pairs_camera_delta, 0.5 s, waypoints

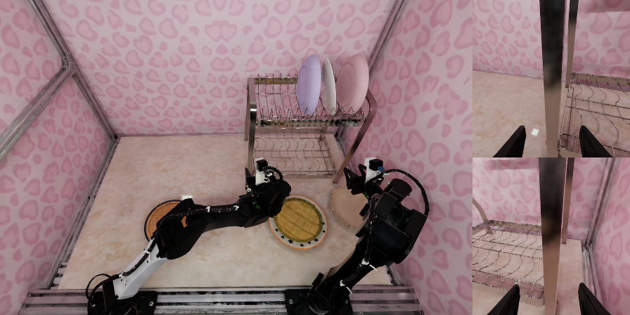R 442 44 897, -24 -67 71, 97 -19 15, 57. L 67 44 896, -27 -68 69, 96 -21 17, 56. Camera 873, -1 -64 -77

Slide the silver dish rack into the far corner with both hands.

R: position x=-35 y=+99 z=-15 rotation rx=-21.0 ry=+20.0 rz=-16.9 grip=-15 | L: grip=+1
